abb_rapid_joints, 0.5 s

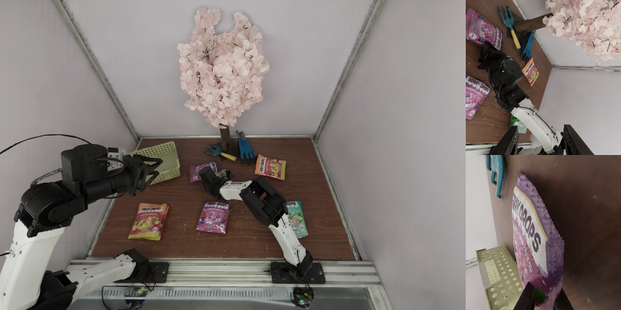R joints 48 128 81 10 17 104, 430 90 38, 72 36 -59, -54 -24 -81, 19. L joints -32 59 98 -69 2 -78, 209 169 418, 71 -48 -51, 31 -44 85, 44. Camera -125 -71 871, 65 2 -76, 1 -100 -2
T_ROB_R: MoveAbsJ [47.6,127.7,80.7,9.7,16.9,103.6], vmax, fine, tool0;
T_ROB_R: g_MoveTo 18.8;
T_ROB_L: MoveAbsJ [-32.3,59.3,98.3,-69.1,1.8,-78.1], vmax, fine, tool0;
T_ROB_L: g_MoveTo 43.5;

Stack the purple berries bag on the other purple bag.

T_ROB_R: MoveAbsJ [47.9,121.5,84.5,-3.2,17.1,103.9], vmax, fine, tool0;
T_ROB_R: g_MoveTo 0.0;
T_ROB_L: MoveAbsJ [-32.3,59.6,98.3,-69.1,1.8,-78.1], vmax, fine, tool0;
T_ROB_L: g_MoveTo 44.0;
